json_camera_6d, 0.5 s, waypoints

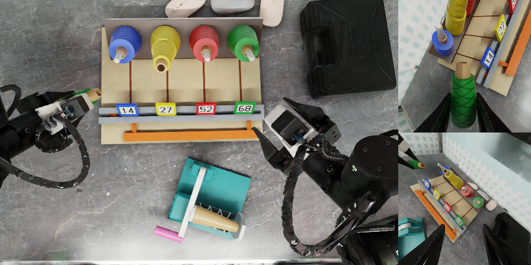R 127 -24 494, -51 -64 57, 68 -71 -18, 64. L -257 -57 602, 40 -47 78, 41 86 31, 41. Camera 719, 3 -10 -99
{"right": {"position": [0.127, -0.024, 0.494], "rotation": [-0.517, -0.299, -0.802, 0.685, -0.707, -0.178], "gripper": 0.064}, "left": {"position": [-0.257, -0.057, 0.602], "rotation": [0.822, -0.192, -0.536, 0.405, 0.859, 0.313], "gripper": 0.041}}

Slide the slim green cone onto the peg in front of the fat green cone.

{"right": {"position": [0.053, -0.029, 0.491], "rotation": [-0.318, -0.682, -0.658, 0.740, -0.613, 0.278], "gripper": 0.063}, "left": {"position": [-0.125, -0.062, 0.530], "rotation": [0.575, 0.364, -0.733, 0.361, 0.690, 0.627], "gripper": 0.000}}
